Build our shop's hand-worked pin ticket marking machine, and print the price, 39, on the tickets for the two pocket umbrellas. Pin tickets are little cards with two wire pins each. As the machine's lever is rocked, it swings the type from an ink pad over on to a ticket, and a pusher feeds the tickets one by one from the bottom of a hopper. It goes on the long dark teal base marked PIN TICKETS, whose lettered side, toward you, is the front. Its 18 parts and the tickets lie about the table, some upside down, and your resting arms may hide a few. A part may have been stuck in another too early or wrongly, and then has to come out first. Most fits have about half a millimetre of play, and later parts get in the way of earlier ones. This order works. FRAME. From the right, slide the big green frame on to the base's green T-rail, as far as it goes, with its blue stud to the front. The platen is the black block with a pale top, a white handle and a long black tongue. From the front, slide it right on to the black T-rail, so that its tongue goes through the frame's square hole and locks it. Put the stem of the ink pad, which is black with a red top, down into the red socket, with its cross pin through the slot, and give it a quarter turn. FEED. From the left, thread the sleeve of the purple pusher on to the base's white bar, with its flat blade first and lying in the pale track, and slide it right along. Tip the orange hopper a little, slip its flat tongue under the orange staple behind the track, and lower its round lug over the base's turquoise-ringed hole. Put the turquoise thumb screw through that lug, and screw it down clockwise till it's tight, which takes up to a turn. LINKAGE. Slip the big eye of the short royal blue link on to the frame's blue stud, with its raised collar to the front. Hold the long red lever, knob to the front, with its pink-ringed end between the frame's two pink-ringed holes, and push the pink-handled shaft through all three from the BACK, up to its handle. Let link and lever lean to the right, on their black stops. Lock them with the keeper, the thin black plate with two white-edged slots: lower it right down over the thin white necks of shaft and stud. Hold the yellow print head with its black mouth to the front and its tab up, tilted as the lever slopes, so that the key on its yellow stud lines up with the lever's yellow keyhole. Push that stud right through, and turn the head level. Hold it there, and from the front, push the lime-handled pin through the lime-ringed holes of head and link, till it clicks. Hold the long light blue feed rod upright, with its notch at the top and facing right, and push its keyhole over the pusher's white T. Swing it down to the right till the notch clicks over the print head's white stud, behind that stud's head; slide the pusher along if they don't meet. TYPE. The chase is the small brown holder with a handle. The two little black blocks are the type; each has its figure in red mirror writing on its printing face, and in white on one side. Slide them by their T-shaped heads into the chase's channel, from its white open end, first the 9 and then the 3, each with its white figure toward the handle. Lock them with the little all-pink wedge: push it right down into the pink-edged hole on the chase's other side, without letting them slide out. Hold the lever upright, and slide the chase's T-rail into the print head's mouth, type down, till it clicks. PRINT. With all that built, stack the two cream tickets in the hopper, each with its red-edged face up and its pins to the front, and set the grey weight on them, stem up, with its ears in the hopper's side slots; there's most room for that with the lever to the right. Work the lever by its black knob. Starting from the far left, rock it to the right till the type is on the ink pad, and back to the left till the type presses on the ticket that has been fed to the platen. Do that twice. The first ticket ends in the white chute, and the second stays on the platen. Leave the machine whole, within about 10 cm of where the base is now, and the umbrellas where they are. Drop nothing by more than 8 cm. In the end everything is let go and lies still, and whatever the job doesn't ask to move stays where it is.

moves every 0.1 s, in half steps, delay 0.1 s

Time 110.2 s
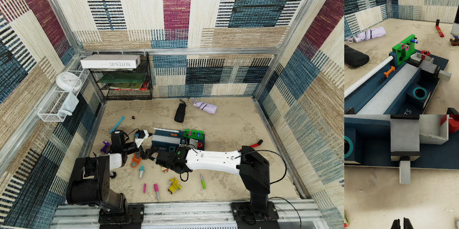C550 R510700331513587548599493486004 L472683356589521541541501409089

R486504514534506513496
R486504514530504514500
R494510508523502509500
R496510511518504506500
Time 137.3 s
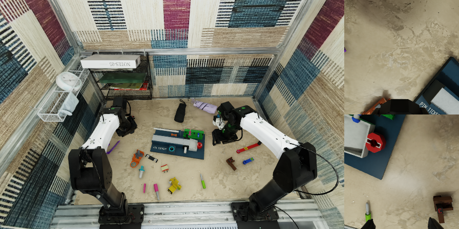C550 R556683350481598498596519520054 L442681373507594535585476547036

R511510475474494522500 L550498575531518503500
R508504475478496527500 L555496574531518503500
R510504478476498531500 L569496578534522503500
R508502478478498527500 L556498566528518502500
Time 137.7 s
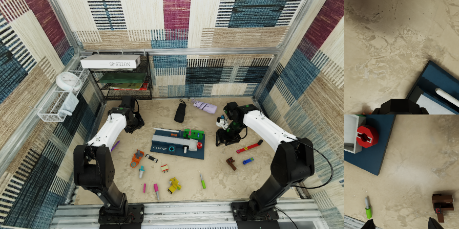C550 R561685351472595490594529516054 L451681380510590542589473536036

R505504475478498527500 L559494563530518501500
R503500476479500531500 L564488564534518500500
R508498478477502535500 L577488566536520499500
R505498478480502530500 L563492556531516500500
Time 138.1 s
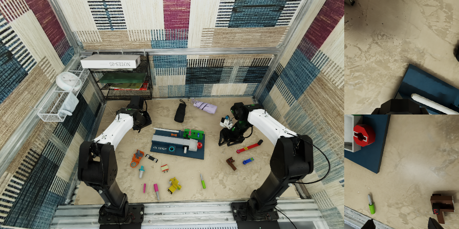C550 R564687351462591485591540510054 L461681385515586549592470526036

R502494477482502531500 L566492554530516498500
R499490480484502534500 L570490551531516497500
R503490482483506538500 L583488555534520497500
R500490482485504531500 L568488547530516495500
